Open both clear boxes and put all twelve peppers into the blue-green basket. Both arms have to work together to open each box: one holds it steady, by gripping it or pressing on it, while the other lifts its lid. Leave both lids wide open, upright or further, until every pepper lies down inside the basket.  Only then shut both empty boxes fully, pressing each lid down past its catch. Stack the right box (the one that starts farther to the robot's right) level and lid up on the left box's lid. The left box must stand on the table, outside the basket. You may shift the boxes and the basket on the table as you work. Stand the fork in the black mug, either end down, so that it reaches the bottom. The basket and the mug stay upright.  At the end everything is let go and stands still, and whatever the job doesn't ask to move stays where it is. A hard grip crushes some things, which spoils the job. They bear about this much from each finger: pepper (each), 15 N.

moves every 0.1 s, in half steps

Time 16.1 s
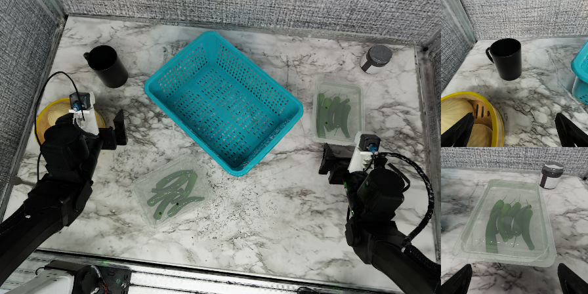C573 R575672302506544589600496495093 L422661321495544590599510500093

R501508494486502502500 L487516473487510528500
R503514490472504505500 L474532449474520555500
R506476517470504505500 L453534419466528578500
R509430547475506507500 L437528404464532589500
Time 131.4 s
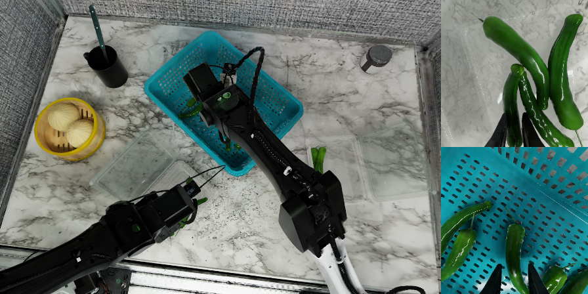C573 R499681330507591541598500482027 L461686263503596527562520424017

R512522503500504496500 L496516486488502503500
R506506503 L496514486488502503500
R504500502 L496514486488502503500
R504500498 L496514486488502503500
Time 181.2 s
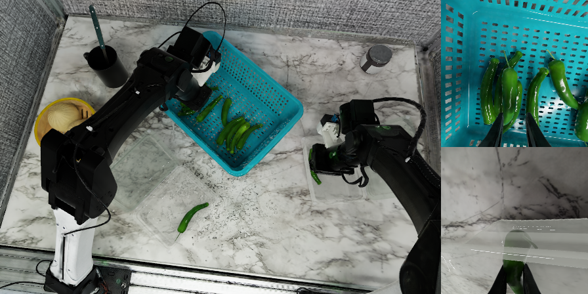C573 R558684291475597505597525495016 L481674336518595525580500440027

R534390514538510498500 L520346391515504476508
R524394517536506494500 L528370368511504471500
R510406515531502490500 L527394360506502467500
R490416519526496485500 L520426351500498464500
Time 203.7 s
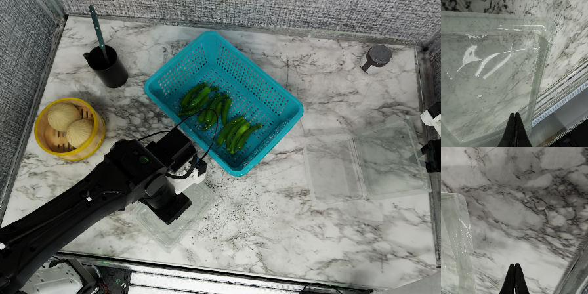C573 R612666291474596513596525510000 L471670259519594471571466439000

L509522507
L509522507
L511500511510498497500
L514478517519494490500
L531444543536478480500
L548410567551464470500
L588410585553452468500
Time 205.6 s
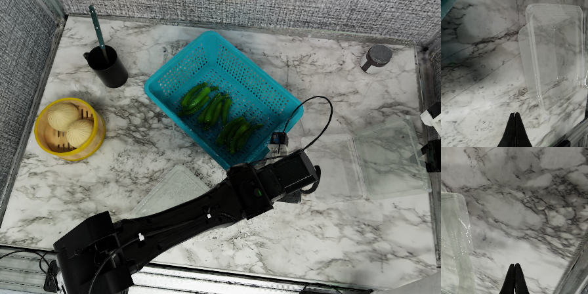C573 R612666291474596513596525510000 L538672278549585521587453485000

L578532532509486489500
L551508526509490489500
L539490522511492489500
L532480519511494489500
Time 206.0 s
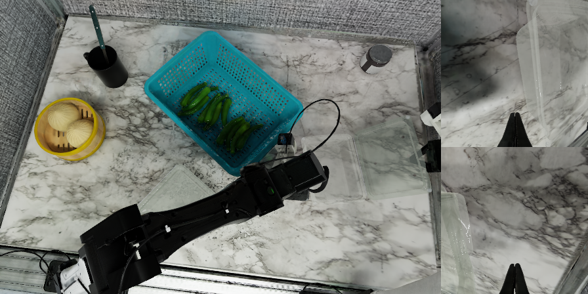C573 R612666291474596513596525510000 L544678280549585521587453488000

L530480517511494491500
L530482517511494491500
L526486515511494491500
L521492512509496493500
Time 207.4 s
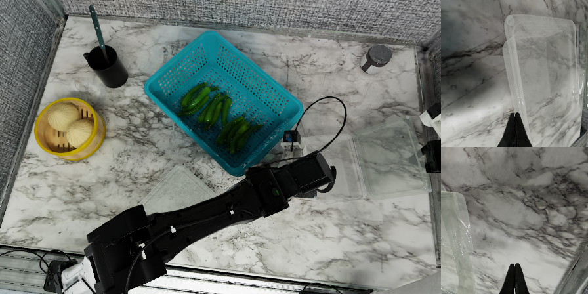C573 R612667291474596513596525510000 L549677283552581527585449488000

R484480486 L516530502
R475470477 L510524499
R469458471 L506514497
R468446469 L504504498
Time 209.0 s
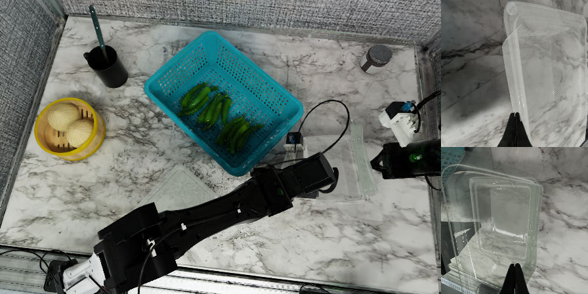C573 R578654285474596512596525510000 L551680283551581527586450488000

R434526505508504499500
R450530502506504499500
R457530497504502500500
R476514501506502497500 L477486496498500502500
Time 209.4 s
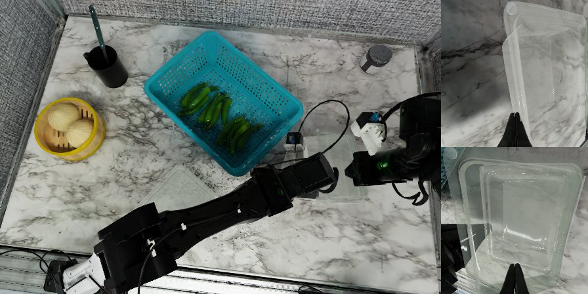C573 R568661282473596508596526510000 L551680283551581527586450487000

R493496509510502497500 L457474491
R494496519514504496500 L418442485500498502500
R488508519514504496500 L387402480
R477522511506500499500 L370364488507498493500
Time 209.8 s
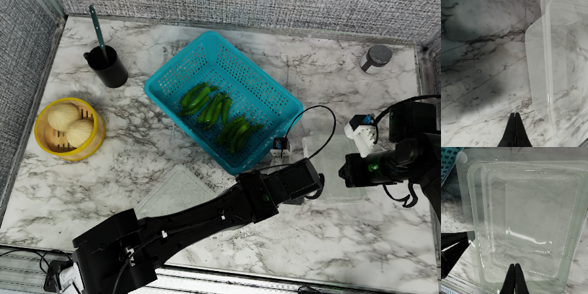C573 R566664282474596509596525510000 L539676278548584526588454487000

R475528507502498500500 L357356502511498493500
R483528510498498500500 L336388512512498501500
R491532509494498501500 L324424512511500509500
R499534510492500499500 L316456510512504519500
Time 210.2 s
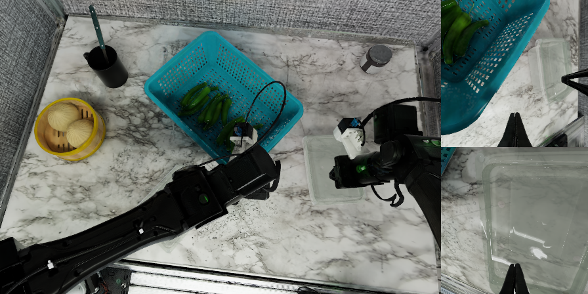C573 R563669282474596506596526511000 L516656282550580534586452485000

R501532510490500499500 L312470511513506525500
R501522510 L312478513513510531500
R501518508 L312486513512512535500
R501518508 L312494513509516541500
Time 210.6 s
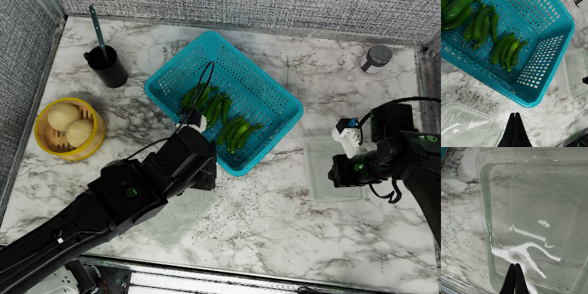C573 R562670282473596504596526510000 L488650288540582541591464482000

R501518508 L312502509505520548500
R501518508 L316502508502524550500
R501518508 L320500506496526551500
R501518508 L336490512493522545500
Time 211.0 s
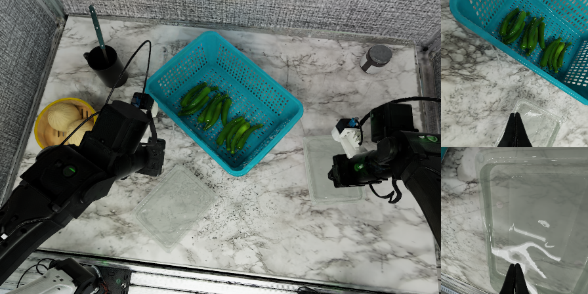C573 R562670282473596504596526510000 L462649294524587543596484478000

R501518508 L355474518492520537500
R501518508 L396468522495516525500
R501518508 L424478519492512519500
R501518508 L460496498489510511500
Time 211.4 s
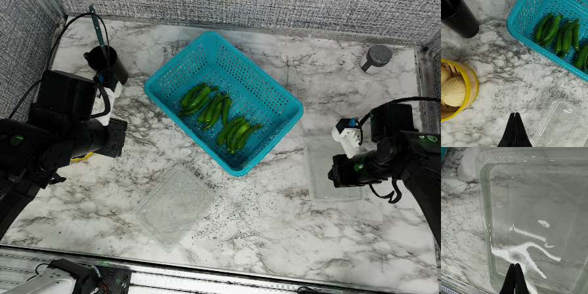C573 R562670282473596504596526510000 L441644302511590542597500475000

R501518508 L482502486491508505500
R501518508 L494502479492506501500
R501518508 L498500480494504499500
R501518508 L498500484496502496500
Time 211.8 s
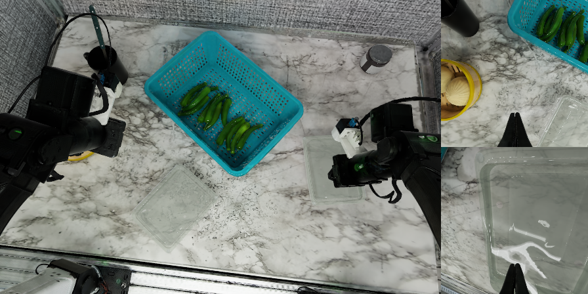C573 R562670282473596504596526510000 L440644302509591540596503472000

R501518508 L500498484
R501518508 L500498486
R501518508 L499496490
R501518508 L497496492
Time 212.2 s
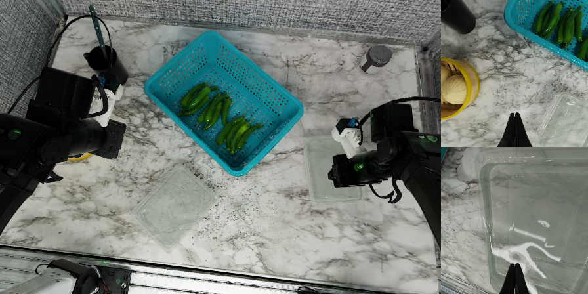C573 R562670282473596504596526510000 L440644301511592538596501471000

R501518508 L498496496
R501518508 L498498498
R501518508
R501518508 L498504498
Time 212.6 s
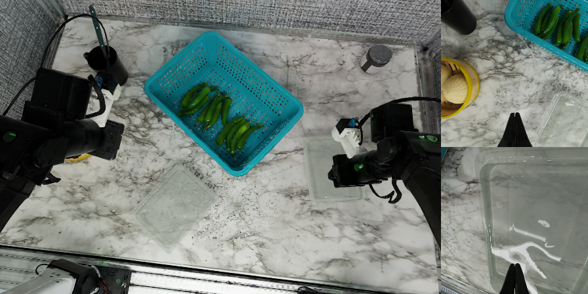C573 R562670282473596504596526510000 L440643300512591539596500471000

R501518508 L500504498
R501518508 L500504498
R501518508 L500504500
R501518508
R501518508
R501518508
R499494506508498501500
R494472505514496502500
R487436495526488513500
R482400484535480524500
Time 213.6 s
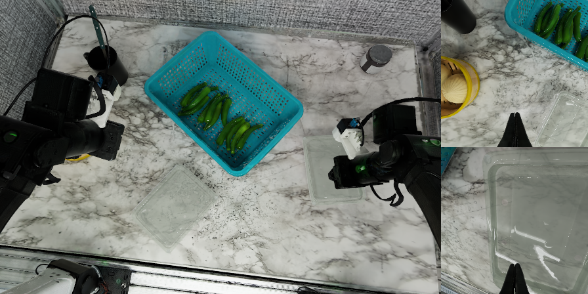C573 R562666281471595508595527513000 L440644300511592539596500471000

R511392493537484542540
R542402501530490555540
R573438522523498566535
R579460538522500574511
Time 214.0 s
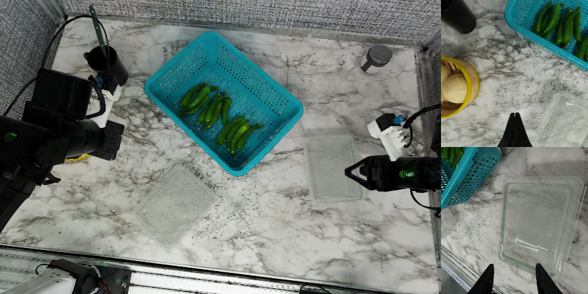C573 R572655282450584521587547515047 L440644300511592539596500471000

R581494537519506576506
R584512535516514575500
R567534521510518567500
R550548513503518560500
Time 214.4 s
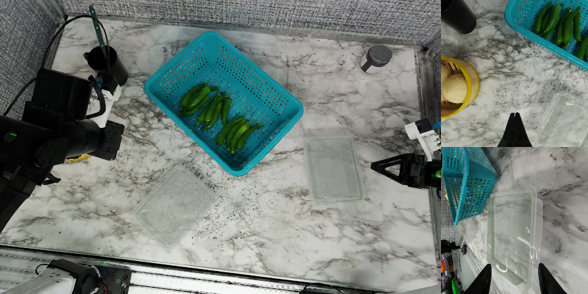C573 R588664286427563529566575505049 L440644300511592539596500471000

R518544502497512547500
R498534500496506535500
R494506503500504522500
R496490502504504514500
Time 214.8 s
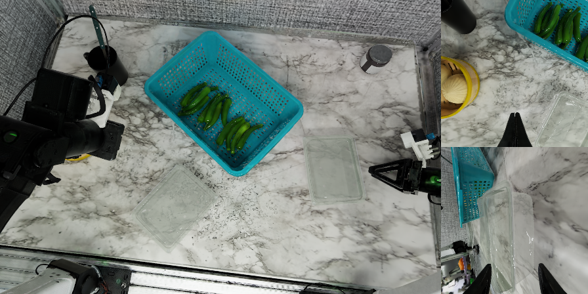C573 R589672285420553528555584500049 L440644300512592539596500471000

R498484502503504512500
R498484502503504510500
R498486500501504510500
R500486500501504510500
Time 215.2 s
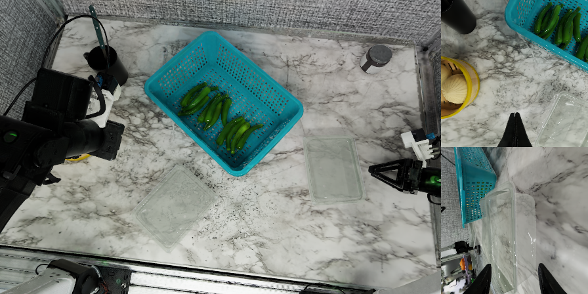C573 R588671285419551529553585500049 L440644300512591539596500471000

R500488500501502508500
R500492502
R502496502
R502498504
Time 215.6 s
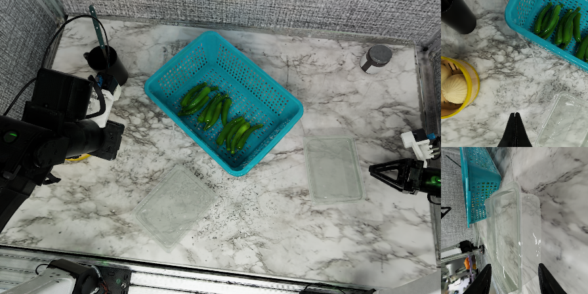C573 R588670285417548530551586500049 L440644300512591539596500471000

hold
hold
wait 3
R493508511502502498500
R486514520
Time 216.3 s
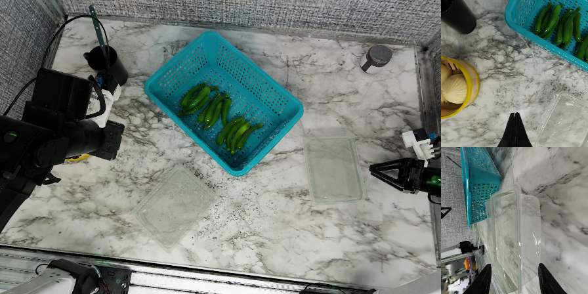C573 R588670286418548530551586501049 L440644300512591539596500471000

R478518523
R468520520
R463518510
R466514506500500500500
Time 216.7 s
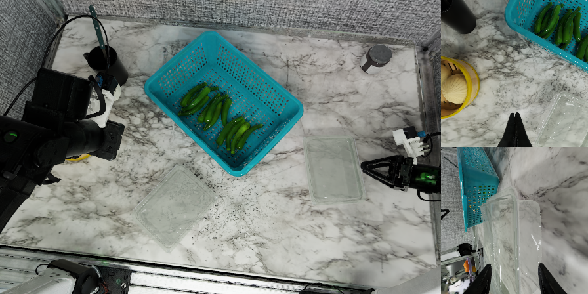C573 R584673288417548530550587499049 L440644300511592539596500471000

R480504504
R489496507
R492494505504500498495
R492494503504500498495
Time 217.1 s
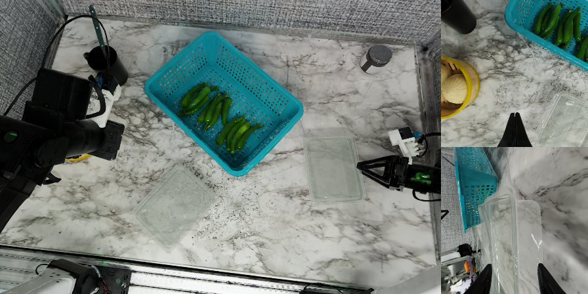C573 R583674288417548530550587499048 L440644300511592539596500471000

R492492503504500498492
R492492503504500498492
R494492503504500498492
R496494500504500496492
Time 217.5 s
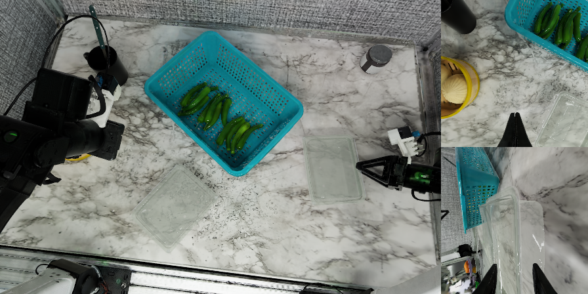C573 R582674288418548530550587500036 L440644300511592539596500471000

R500496500502500498492
R500500500500500498492
R502502500500500498492
R502504500500500498492
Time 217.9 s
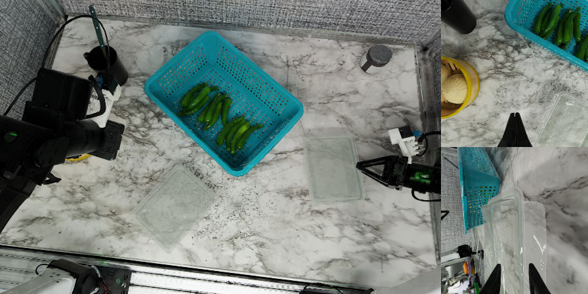C573 R582673289418548531550586500028 L440644300511592539596500471000

R502504500500500498495
R502504500500498498495
R502504498500498498506
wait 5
R497478492494500503500
R492452487489500505500
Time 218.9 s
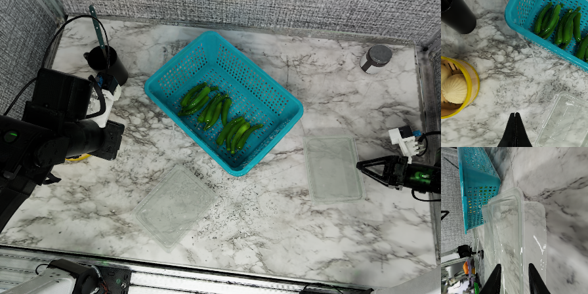C573 R582673289418548531550586500028 L440644300511592539596500471000

R491420489489502505500
R489392493493504507500
R486374500495510507500
R482372502495512507500
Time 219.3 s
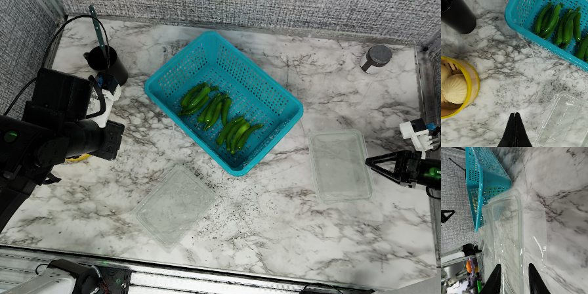C573 R582660288419550531553585499028 L440644300511592539596500471000

R470378503495518507500
R462384506499520506500
R445404496497522510500
R435424491497524512500
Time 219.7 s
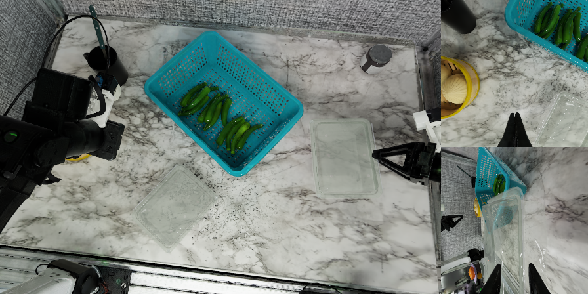C573 R576644288424553536556583497028 L440644300511592539596500471000

R432446487496524515500
R437454493496524515500
R446454500500524514500
R448456504504524514500
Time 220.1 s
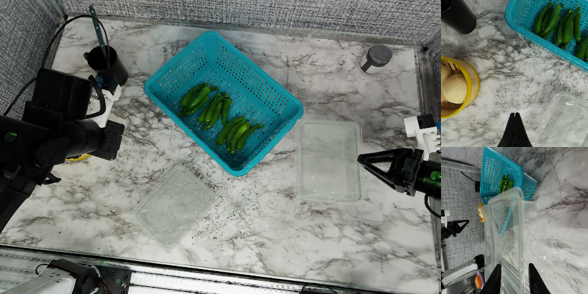C573 R566639284427554542555583490028 L440644300511592539596500471000

R448464504503524512500
R448472504503524512500
R450480504501524510500
R454484505501526508500
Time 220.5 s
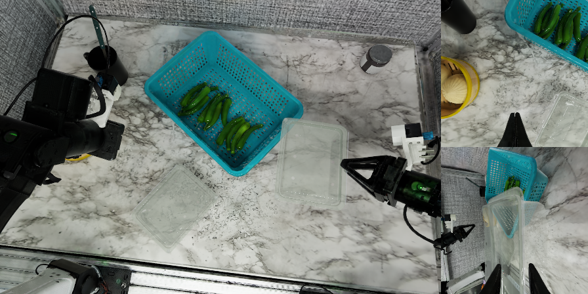C573 R557636281429552547553584486028 L440644300511592539596500471000

R456486507501528506500
R458484507503532506500
R457484509502534504500
R457482511504538504500
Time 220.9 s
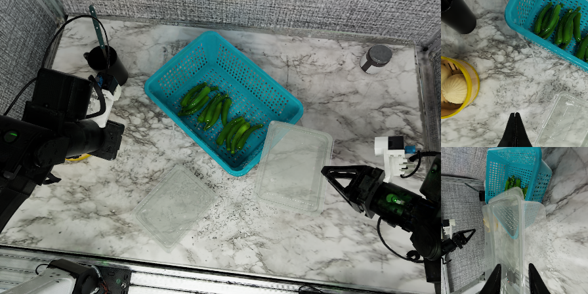C573 R547636277434554553551583479028 L440644300511592539596500471000

R451480510506536503500
R447480508509538505500
R447480508511536507500
R449482508511536507500
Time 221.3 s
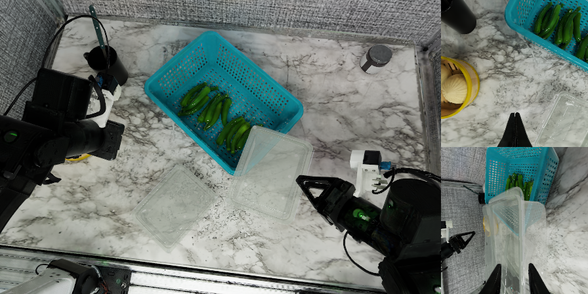C573 R534637272441555560551582475028 L440644300511592539596500471000

R451480512511538509500
R451478513511538509500
R451476513511538511500
R453474515513538513500
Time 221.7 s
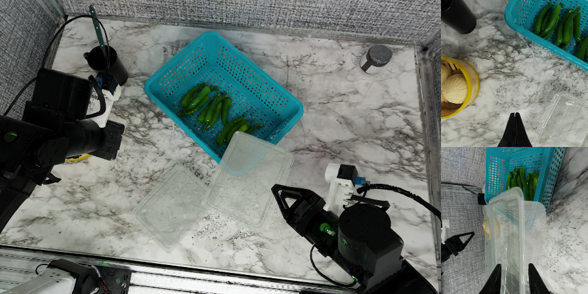C573 R523638269446555563551581472028 L440644300511592539596500471000

R451476513511540513500
R447478512512540515500
R432478504510536515500
R419468499512532519500
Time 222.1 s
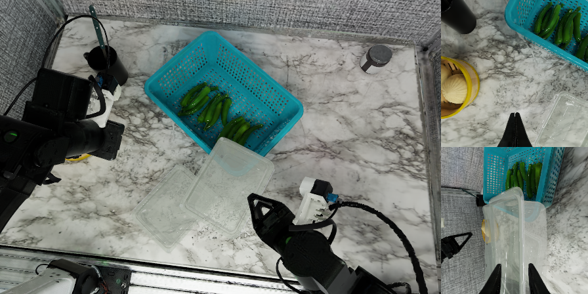C573 R510641264454556568551580468028 L440644300511592539596500471000

R411466498512526521500
R409460500515524525500
R414468504513522525500
R416480501511518523500
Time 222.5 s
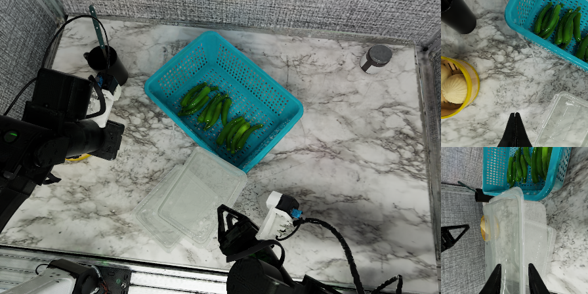C573 R498644260456555571550580468028 L440644300511592539596500471000

R415484499509514523500
R413484496509510523500
R427488498509508523500
R442494502508510521500
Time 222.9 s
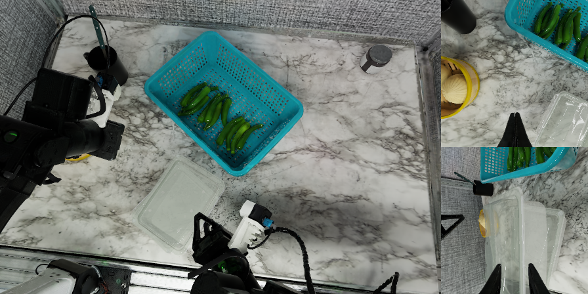C573 R486649256456554571550581469028 L440644300511592539596500471000

R458502507506510517500
R466510504506508513500
R475502507503506512500
R485496506503506510500
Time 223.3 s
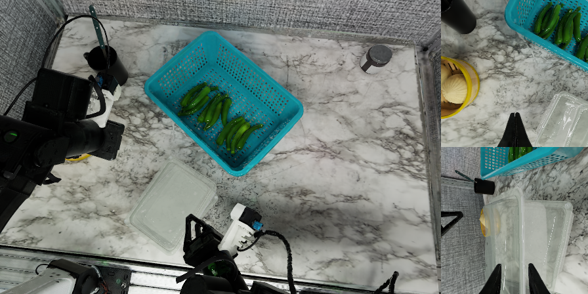C573 R482652256456553573547583469028 L440644300511592539596500471000

R491494507503506508500
R493494507503506508500
R493494507503506508500
R493494507503506508500
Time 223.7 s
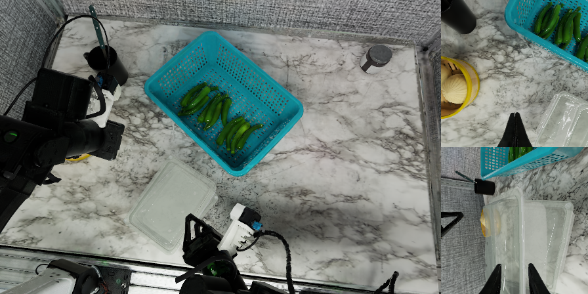C573 R481652256456552573547583469028 L440644300511592539596500471000

R493494507503504508500
R494494505503504506500
R496494502
hold
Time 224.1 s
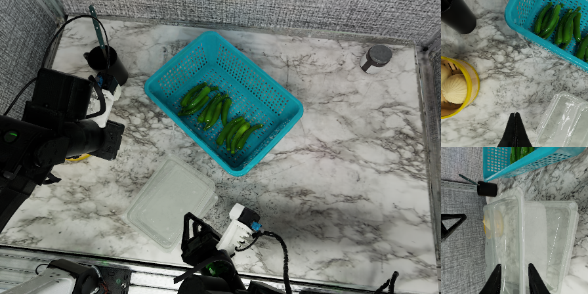C573 R481651256456550575544584469028 L440644300511592539596500471000

hold
hold
hold
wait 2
R502502500498506500500
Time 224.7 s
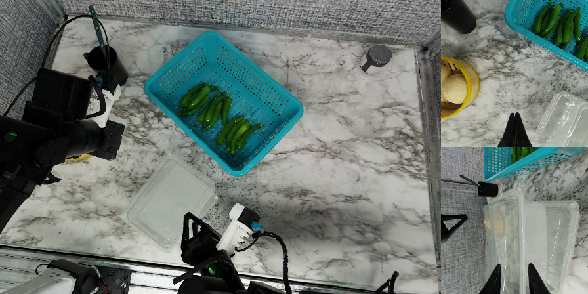C573 R481651256456550575543585469028 L440644300511592539596500471000

R504506498498512500500
R502506496500514500500
R495502494500514500500
R492496497500510502500
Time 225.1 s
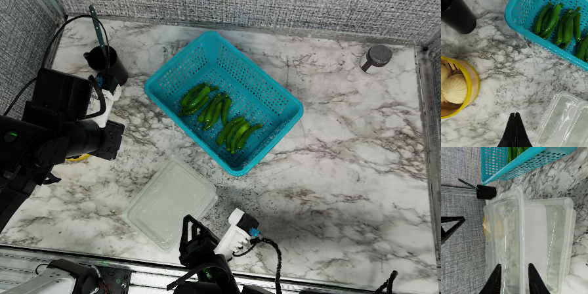C573 R480653255460550577541585467028 L440644300511592539596500471000

R490498497500508502500
R498506498
R502514500500504498500
R504514502
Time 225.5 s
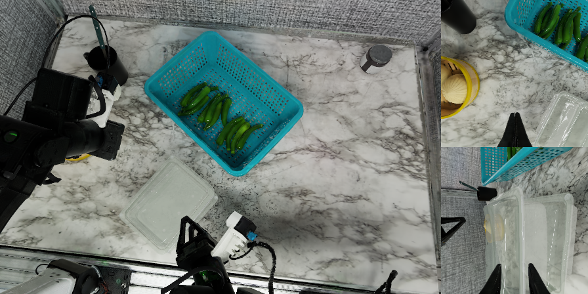C573 R479653255461549578539586466028 L440644300511592539596500471000

R504512502
R506512499499500494523
R506512499499500494523
R506512499499500494513
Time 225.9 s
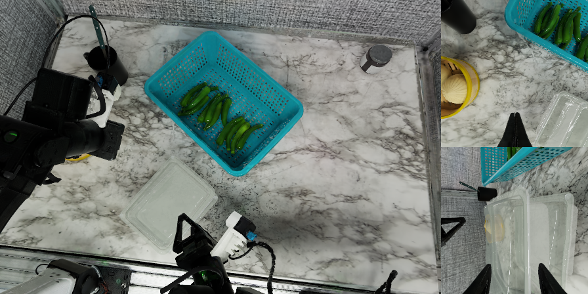C573 R479653255461549578539586466050 L440644300511592539596500471000

R506512499
R506510499
R506508499
R506508499
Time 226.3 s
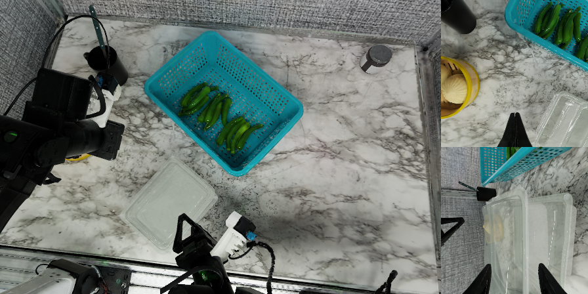C573 R479654255461549578540585466050 L440644300511592539596500471000

R506506499
R504506500
hold
hold
